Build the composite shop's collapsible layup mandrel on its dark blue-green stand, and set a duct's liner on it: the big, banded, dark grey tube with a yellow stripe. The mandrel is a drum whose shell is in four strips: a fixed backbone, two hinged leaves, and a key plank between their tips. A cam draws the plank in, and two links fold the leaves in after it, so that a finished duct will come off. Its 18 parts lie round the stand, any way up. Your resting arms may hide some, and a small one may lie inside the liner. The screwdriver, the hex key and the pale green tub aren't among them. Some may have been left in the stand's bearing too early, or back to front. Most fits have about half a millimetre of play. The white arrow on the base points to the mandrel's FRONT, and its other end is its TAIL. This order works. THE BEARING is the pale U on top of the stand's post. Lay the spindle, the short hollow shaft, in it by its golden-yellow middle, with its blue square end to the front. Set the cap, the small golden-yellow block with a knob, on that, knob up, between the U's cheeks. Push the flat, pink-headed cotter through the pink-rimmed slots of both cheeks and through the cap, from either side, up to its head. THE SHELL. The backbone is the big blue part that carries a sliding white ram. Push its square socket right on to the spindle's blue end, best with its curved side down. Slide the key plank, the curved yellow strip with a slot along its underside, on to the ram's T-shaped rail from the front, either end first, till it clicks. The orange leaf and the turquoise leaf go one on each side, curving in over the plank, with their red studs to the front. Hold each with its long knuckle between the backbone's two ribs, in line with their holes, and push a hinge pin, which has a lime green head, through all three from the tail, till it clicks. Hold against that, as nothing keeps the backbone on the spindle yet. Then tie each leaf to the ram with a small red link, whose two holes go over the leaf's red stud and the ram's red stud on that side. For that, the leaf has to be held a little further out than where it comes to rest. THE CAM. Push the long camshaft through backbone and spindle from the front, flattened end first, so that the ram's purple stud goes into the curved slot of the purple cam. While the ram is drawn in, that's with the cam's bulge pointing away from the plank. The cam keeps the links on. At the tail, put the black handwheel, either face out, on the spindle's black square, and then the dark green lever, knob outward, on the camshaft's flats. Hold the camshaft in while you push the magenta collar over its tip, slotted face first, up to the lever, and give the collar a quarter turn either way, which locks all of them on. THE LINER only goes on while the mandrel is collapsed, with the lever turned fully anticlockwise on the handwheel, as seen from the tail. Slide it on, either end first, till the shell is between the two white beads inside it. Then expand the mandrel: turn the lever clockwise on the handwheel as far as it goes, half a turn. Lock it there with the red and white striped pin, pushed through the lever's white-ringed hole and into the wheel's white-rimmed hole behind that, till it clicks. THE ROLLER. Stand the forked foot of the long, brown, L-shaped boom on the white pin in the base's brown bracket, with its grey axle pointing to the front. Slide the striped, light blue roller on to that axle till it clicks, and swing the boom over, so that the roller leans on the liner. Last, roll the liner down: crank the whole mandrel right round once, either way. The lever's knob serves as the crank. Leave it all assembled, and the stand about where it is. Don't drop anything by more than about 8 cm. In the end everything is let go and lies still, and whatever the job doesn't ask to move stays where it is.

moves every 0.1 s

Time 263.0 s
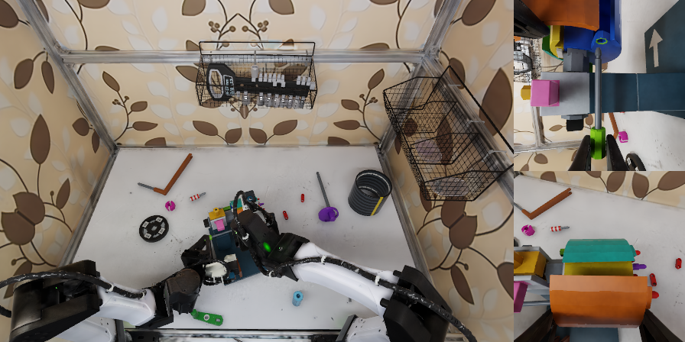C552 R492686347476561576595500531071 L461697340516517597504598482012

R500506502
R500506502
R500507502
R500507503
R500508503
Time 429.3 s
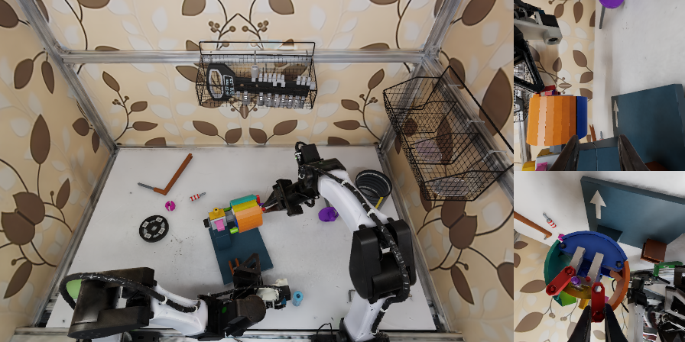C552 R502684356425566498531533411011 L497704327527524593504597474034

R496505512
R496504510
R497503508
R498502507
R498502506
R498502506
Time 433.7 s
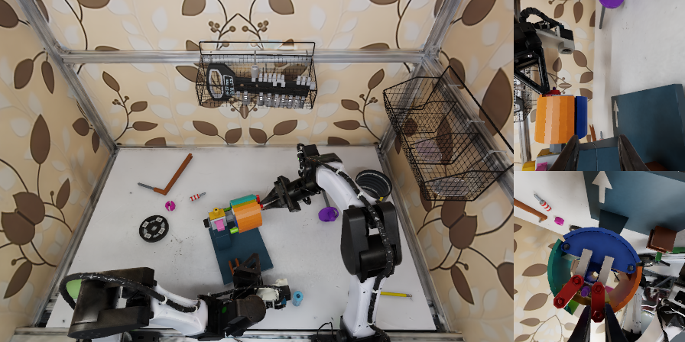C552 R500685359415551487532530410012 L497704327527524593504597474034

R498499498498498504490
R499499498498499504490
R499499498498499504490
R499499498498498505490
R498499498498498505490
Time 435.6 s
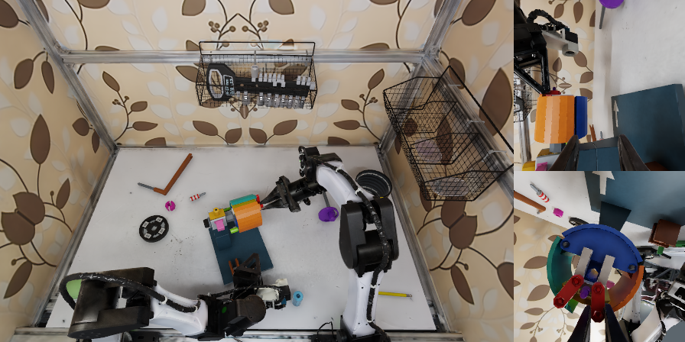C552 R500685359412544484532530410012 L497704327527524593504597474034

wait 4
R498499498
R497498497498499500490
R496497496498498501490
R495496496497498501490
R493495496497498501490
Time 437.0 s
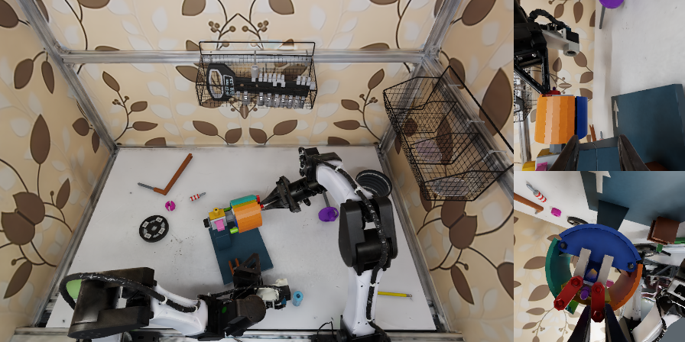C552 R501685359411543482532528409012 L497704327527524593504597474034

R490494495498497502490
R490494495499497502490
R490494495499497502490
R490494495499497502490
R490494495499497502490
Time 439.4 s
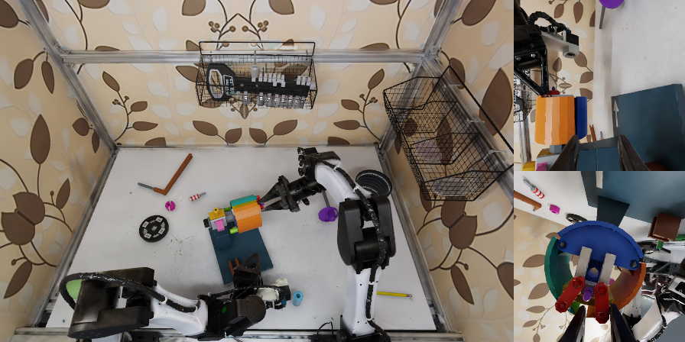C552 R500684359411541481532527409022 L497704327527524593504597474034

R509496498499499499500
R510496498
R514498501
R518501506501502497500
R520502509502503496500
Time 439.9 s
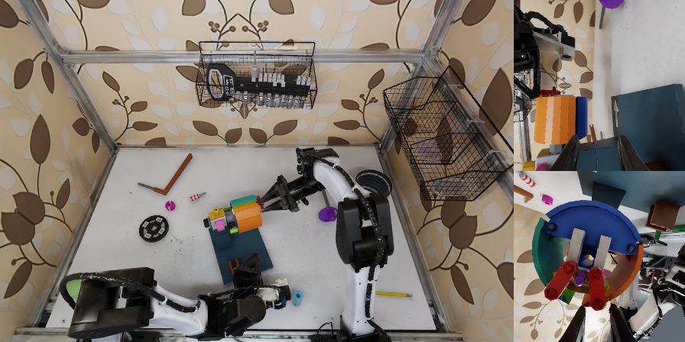C552 R499681356411539476535526410022 L497704327527524593504597474034

R522502511502503496500
R523502513502503496500
R525503513502504496500
R522505511502504496500
R520506508502503496500
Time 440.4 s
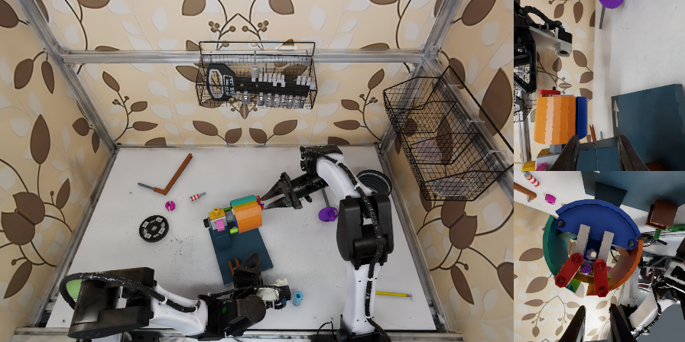C552 R501680357411538477535527410022 L497704327527524593504597474034

R517506508502503496500
R516506508502503496500
R516507509502503496500
R516507509502503496500
R514506508502503496500
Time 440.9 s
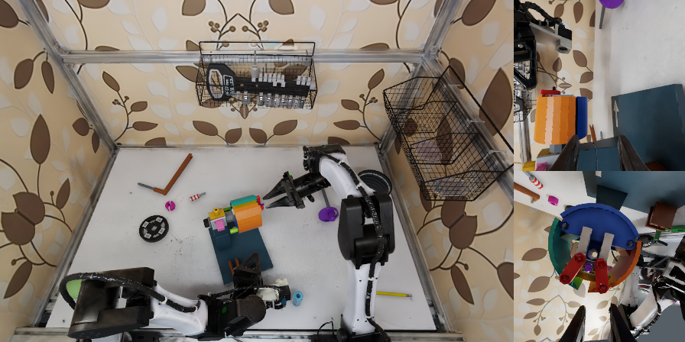C552 R504680359410538479533527410022 L497704327527524593504597474034

R510506505501502496500
R505505502501500496500
R501503500
hold
hold
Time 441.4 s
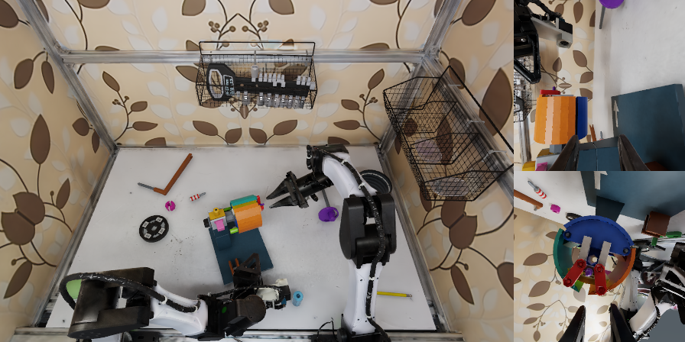C552 R506681359412542479534527410022 L497704327527524593504597474034

hold
hold
hold
R508506500505497496500
R517513499510494491500
R524518497515490486506
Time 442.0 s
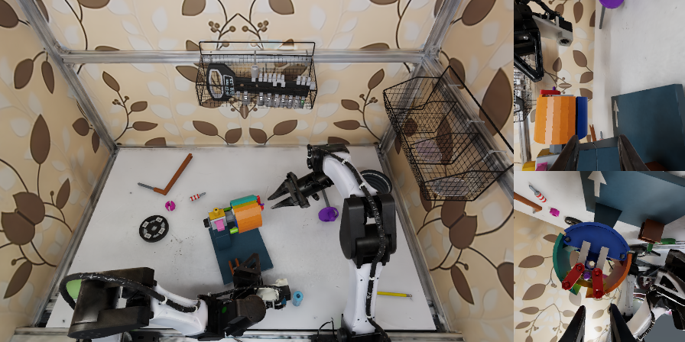C552 R508683359414547479538530412022 L497704327527524593504597474034

R529522496516488484506
R531522496517486483508
R532521496517485483505
R532520497517484483506
R533519497517483483500
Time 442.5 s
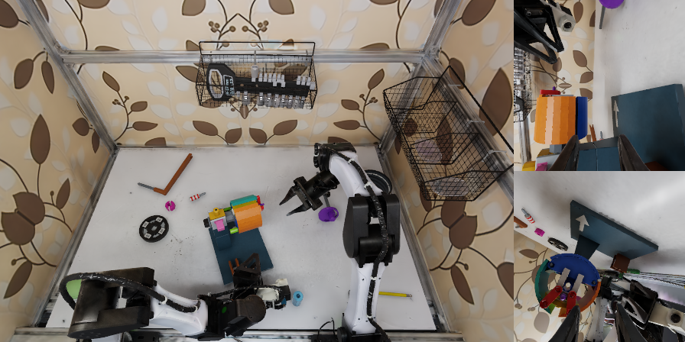C552 R518691359429567479557537426033 L497704327527524593504597474034

R534518498517482483506
R535516500517481483500
R536515501516480483506
R537514503516480482500
R537513505515479482500
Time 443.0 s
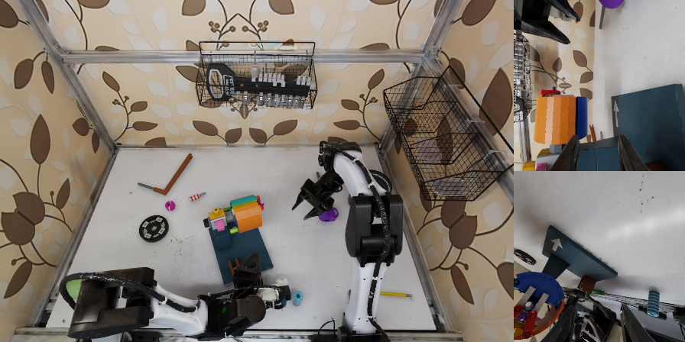C552 R530698360448583479578535447041 L497704327527524593504597474034

R537513506515479482500
R538513508515479483500
R539514510514478483500
R539513511513478482500
R539513511512478482500
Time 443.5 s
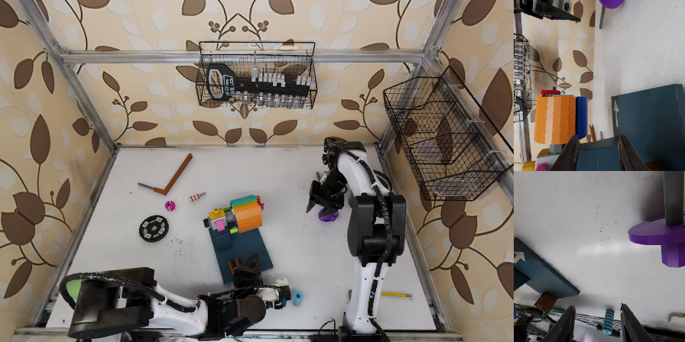C552 R543703363471594483593524473041 L497704327527524593504597474034

R536512512511479483500
R533511511509481484500
R529511509507483486500
R521509506504487490500
R518509504503489491500
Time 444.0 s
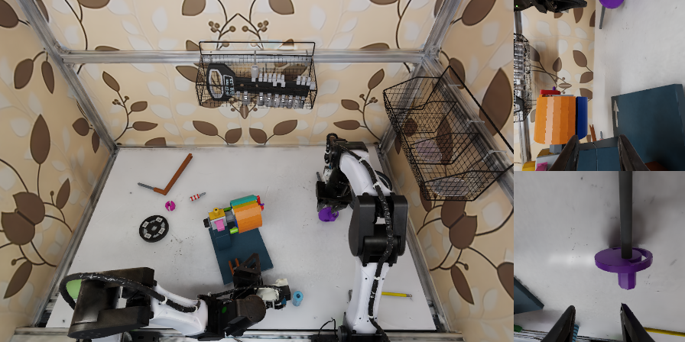C552 R551705367488599490599511494041 L497704327527524593504597474034

R516509503502491493500
R515509503501492493500
R514510502501493494500
R514510501500493494500
R513510501501494494500
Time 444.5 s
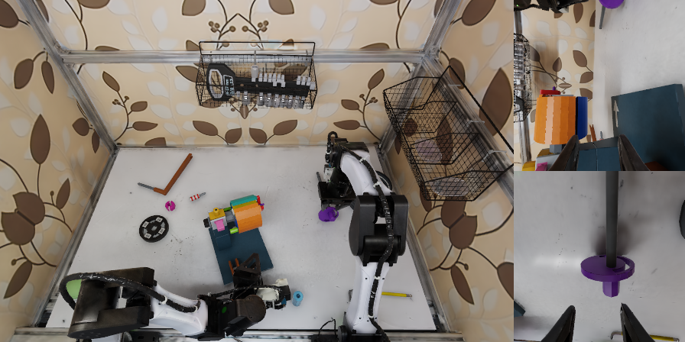C552 R555706369495600493600505503041 L497704327527524593504597474034

R512510501500494494500
R509509499500496496500
R507507499499497497500
R505507498499498498500
R505506497
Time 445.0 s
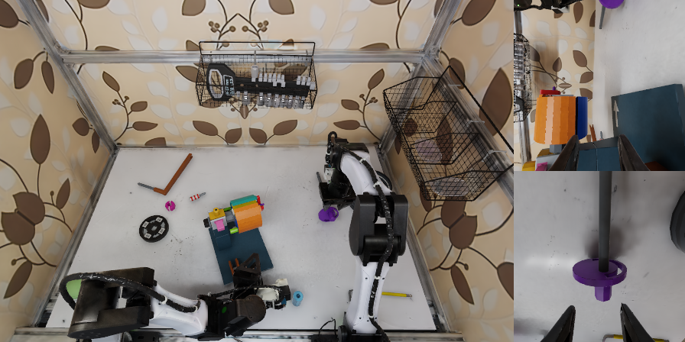C552 R557707369499600494600502506041 L497704327527524593504597474034

R504506497
R504506497
R503505497
R502503498
R501502499
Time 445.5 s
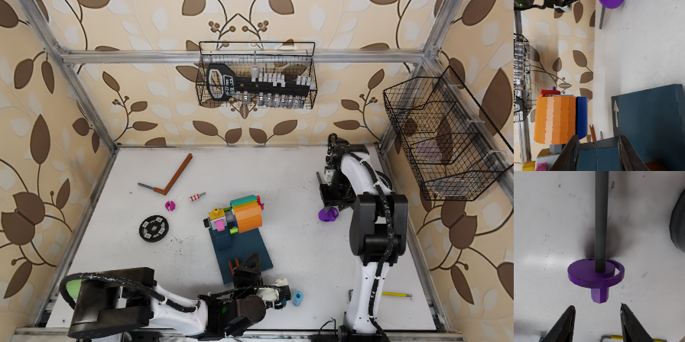C552 R558709369500600493600501507041 L497704327527524593504597474034

hold
hold
hold
R499498507506502500500
R498495513511503500500
R497493516514504501500
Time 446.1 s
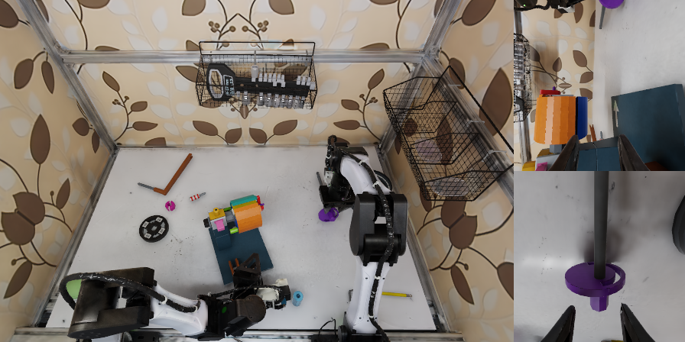C552 R558711369500600495600500507041 L497703327527524593504597474034

R497486516514504501500
R496480518516505501500
R496477518516505501500
R495479516516505501500
R495480516516505501500
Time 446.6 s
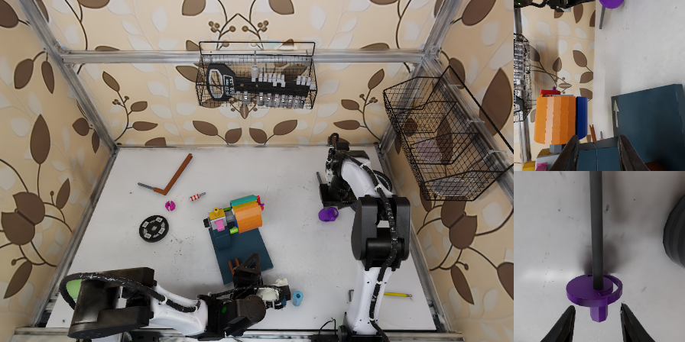C552 R558711373500600506600500503041 L497703327527524593504597474034

R496481514514504501500
R494480514515504501500
R493480513517504501500
R493481510515504501500
R493480511512503501500
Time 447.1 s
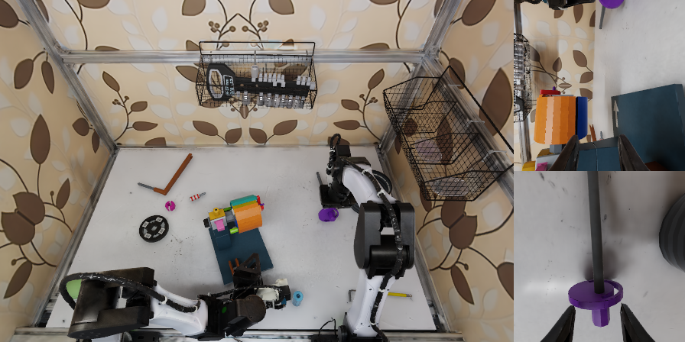C552 R558710374500599516600500500041 L497703327527524593504597474034

R494480513510502501500
R495482510508502501500
R495483509507502501500
R495483508507501501500
R496484507506501501500
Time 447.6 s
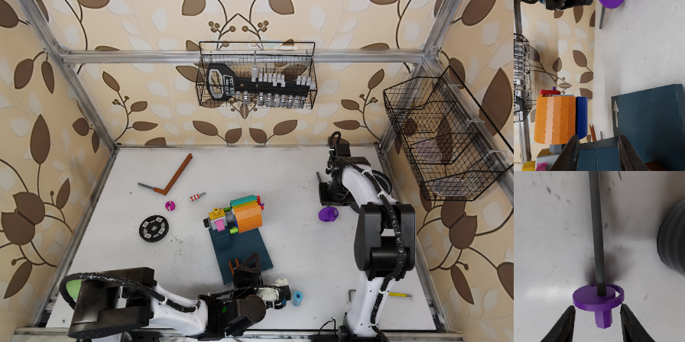C552 R557708375500598520600500499041 L497703327527524593504597474034

R497487506505501501500
R499492504503501500500
R499497503
R499499502
R500499502
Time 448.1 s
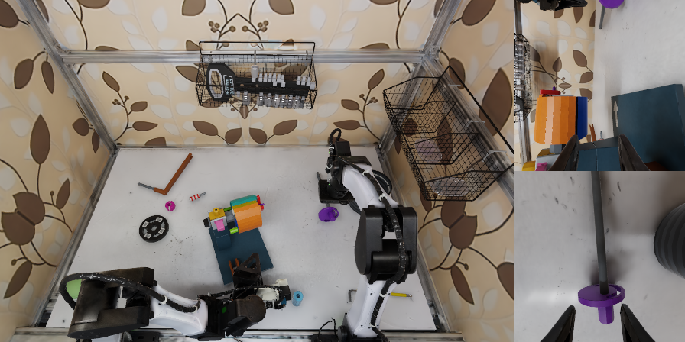C552 R556706376500597523600501498041 L497703327527524593504597474034

hold
hold
hold
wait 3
R499501492495498493500
R497500485490497487500
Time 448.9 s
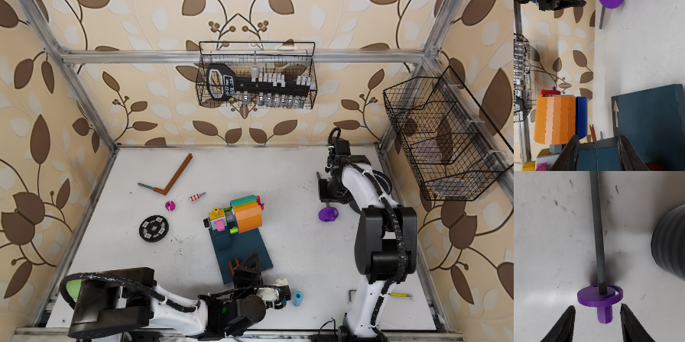C552 R556705376503597523600498499041 L497703327527524593504597474034

R497501479486496481495
R499506475482497479495
R505512476483499483500
R510517476482500482500
R511516477483500481500
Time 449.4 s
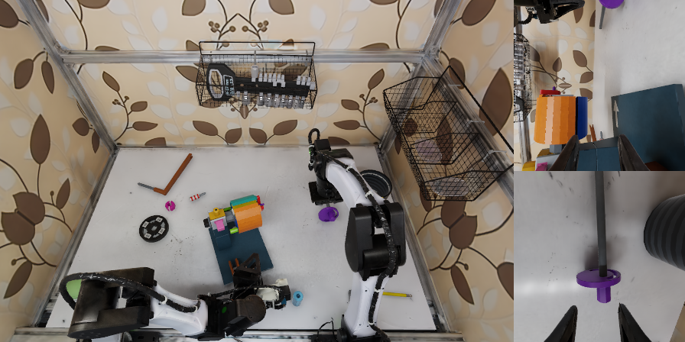C552 R554703372521597512597478506037 L497703327527524593504597474034

R509513481485500482500
R506514484487499484500
R506515487488499486500
R507516489488499487500
R506515490488499488500
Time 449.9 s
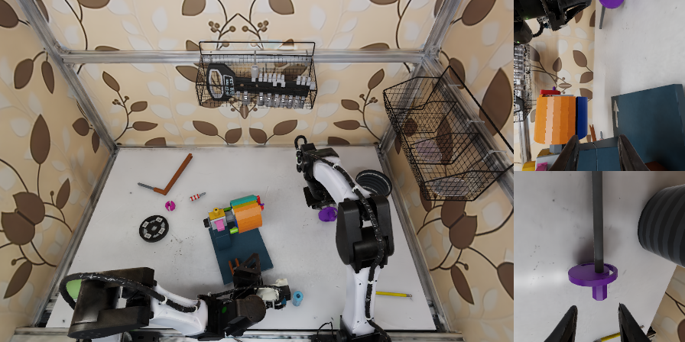C552 R554706371536593505593464511037 L497703327527524593504597474034

R505513490490499491500
R505509490492500493500
R506507490493500495500
R506507491494501496500
R505508491494501496500
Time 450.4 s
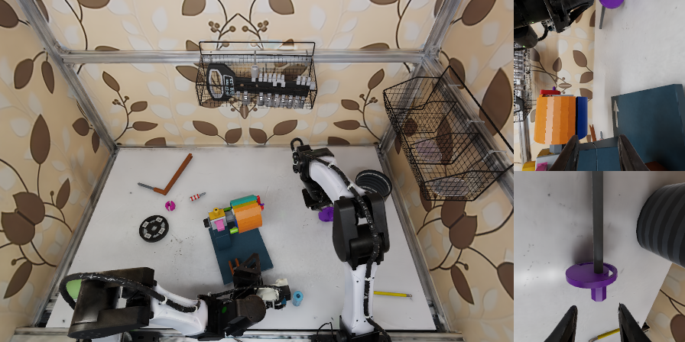C552 R554707370540592502591460512037 L497703327527524593504597474034

R504508491494501497500
R504508492494500497500
R502505494496500498500
R501502497
R500500498
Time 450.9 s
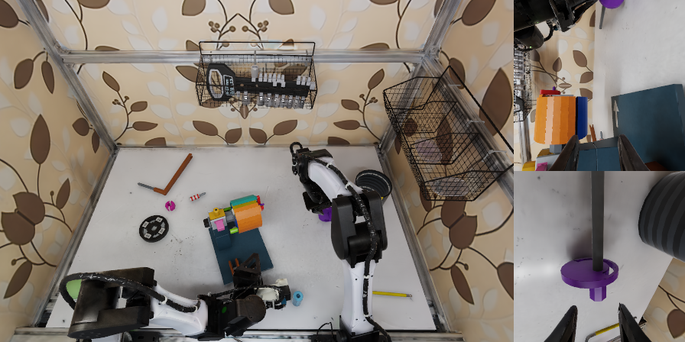C552 R555709368543590498590458514037 L497703327527524593504597474034

hold
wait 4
R503507502501500503500
R505514504501500505500
R508519503501500506500
R509520502501500506500
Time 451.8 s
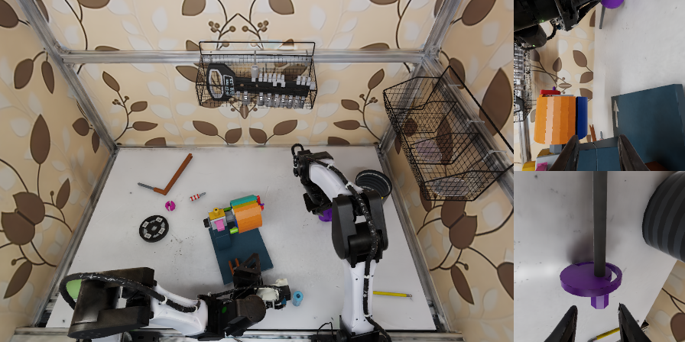C552 R556712368541591498590459513037 L497703327527524593504597474034

R508518502500500505500
R506515502501499504500
R503513502501499503500
R503513499
R503509500
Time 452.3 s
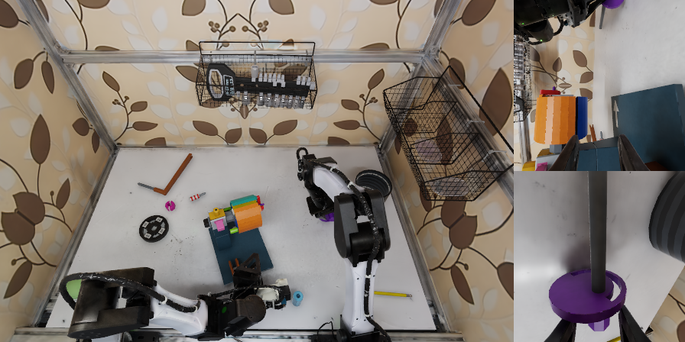C552 R558716368540591498591460513037 L497703327527524593504597474034

R502507500
R502505500
R502505500
R502504500499499503463
R502504500499499503463
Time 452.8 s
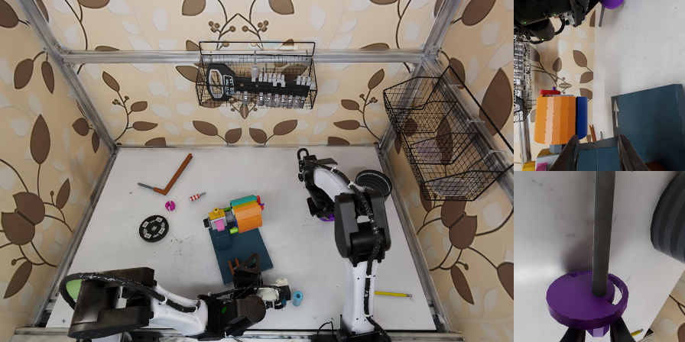C552 R559717368540592498591461513020 L497703327527524593504597474034

R501503500499500503481
R500503500500500502481
R500503500500500502481
R501495498499501501490
R501488496
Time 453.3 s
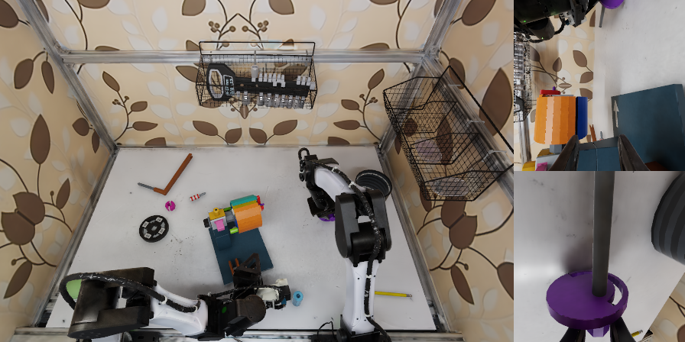C552 R559717368539592497591462514020 L497703327527524593504597474034

R500476498
R500464500500500501490
R500465501
R500472502
R500480500
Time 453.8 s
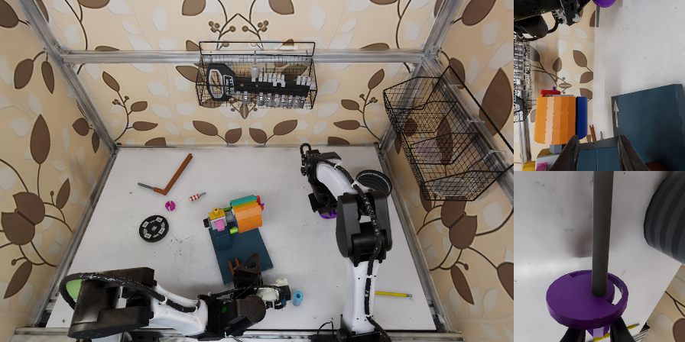C552 R559713368537593495592464515020 L497703327527524593504597474034

R500482500
R500482502503500499490
R500484503504500499490
R500486504504500499490
R500492502
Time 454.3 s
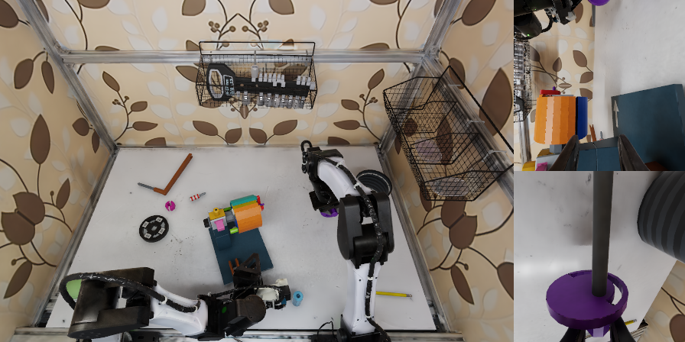C552 R559709368537593496592464514020 L497703327527524593504597474034

R500497502
hold
R502502500
R501502501
R501502500
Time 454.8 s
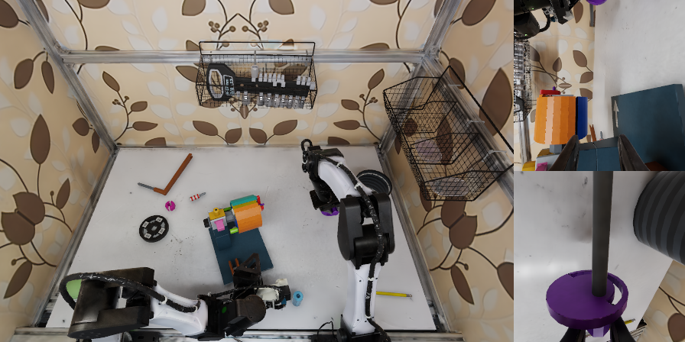C552 R559708368538592497592463514020 L497703327527524593504597474034

R500502500
R500502500
R500502500
R500502500
R500502500
R500502500
R500499505501492501490
R500496509503484501490
R501494512504477502490
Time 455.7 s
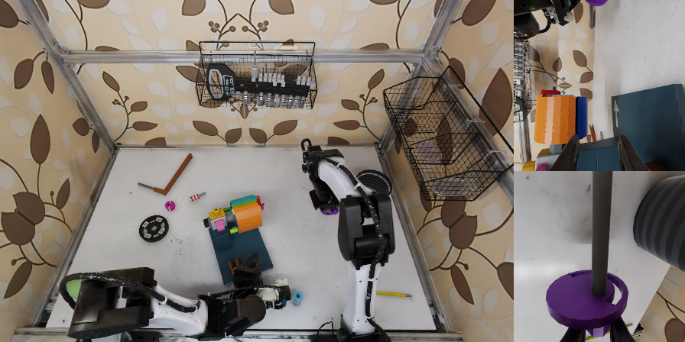C552 R559708369538593501591463520020 L497703327527524593504597474034

R501489513505473502490
R501486517507471503490
R501487518507470503490
R500490518507469504490
R498491518507468504490
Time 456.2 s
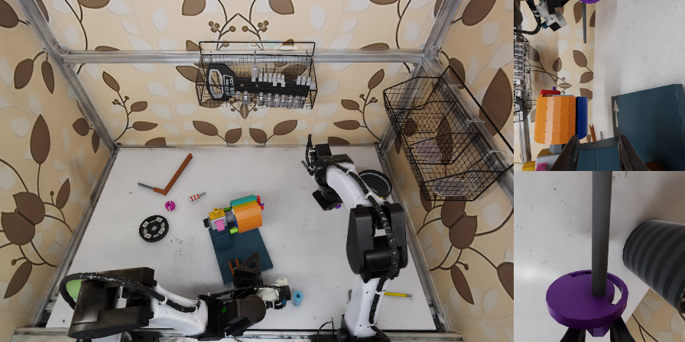C552 R561704372533593518581462545020 L497703327527524593504597474034

R496491519508468504490
R494490520509467504490
R493490521510468504490
R492490520511468504490
R492490519512468504490
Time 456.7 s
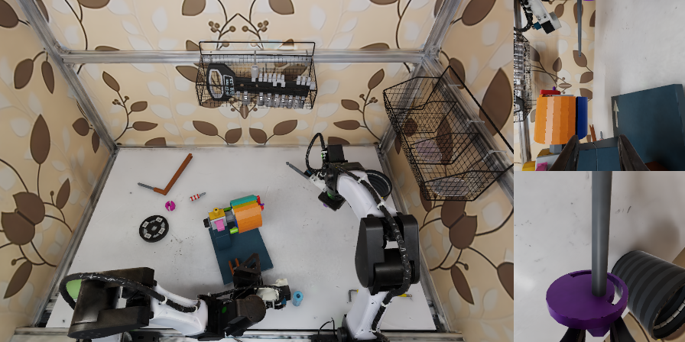C552 R562702376523591534563460567020 L497703327527524593504597474034

R492489518513468503490
R491488518514469503490
R490488519515469502490
R489488519515469502490
R488488518516469502490
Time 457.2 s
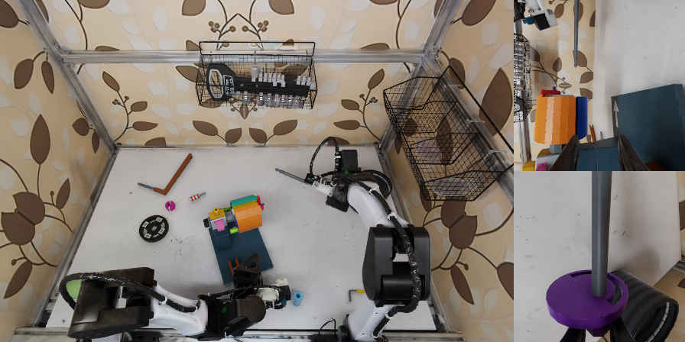C552 R563701379509587548540453579020 L497703327527524593504597474034

R488487517516469501490
R488486516517468501490
R487485516518468501490
R486484515518468501490
R486484513519468501490
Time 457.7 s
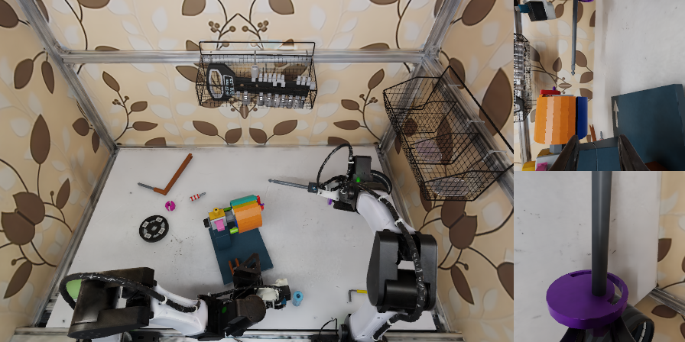C552 R563701381494581558515443581020 L497703327527524593504597474034

R485484512519468501490
R485483510520469501490
R485482509520469501490
R486482508520469502490
R488481507520470502490
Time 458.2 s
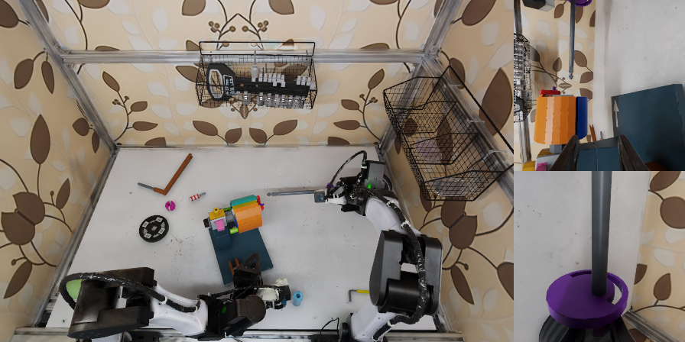C552 R562699383476571566492431572020 L497703327527524593504597474034

R488483506518474503490
R486487504515477503490
R482492501511482504490
R480496498507487504490
R482498497505490504490
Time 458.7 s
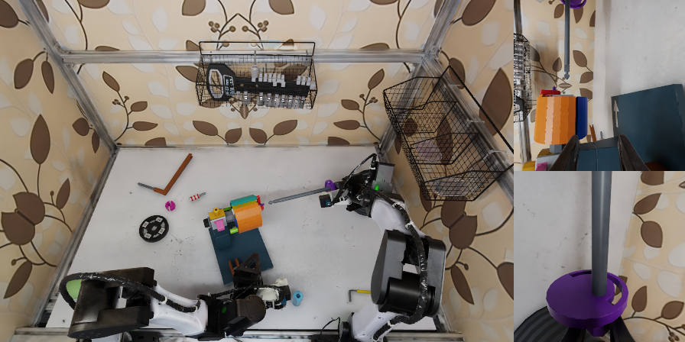C552 R561696383465564568481424562020 L497703327527524593504597474034

R485497498504492504490
R487494500505493504490
R488493501505493504490
R488494501505493504490
R488494501505493504490
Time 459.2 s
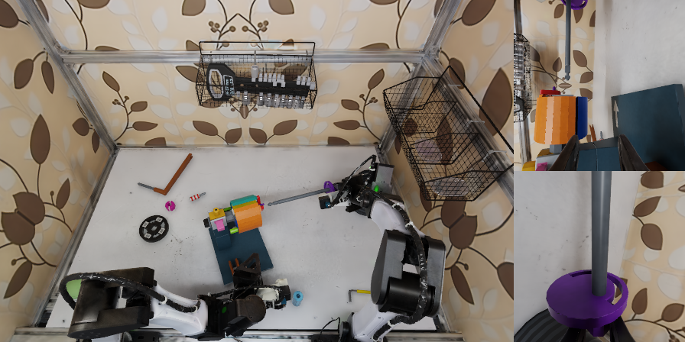C552 R560696383463563568481423561020 L497703327527524593504597474034

R489495500504494503490
R492496500503496502490
R495497500502497501490
R497498500
hold
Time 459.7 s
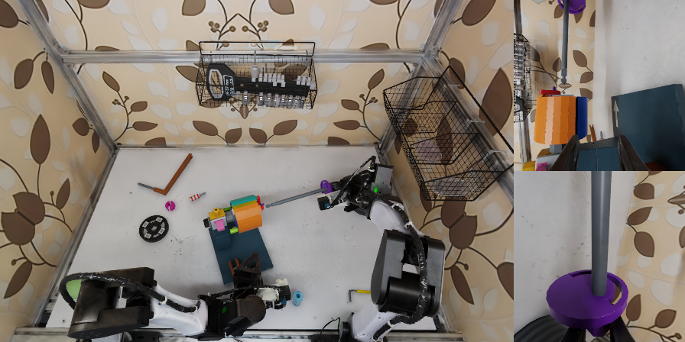C552 R558695383459560569480421557020 L497703327527524593504597474034

hold
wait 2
R499500499
R498499499
R497499499499501501490
R498499499
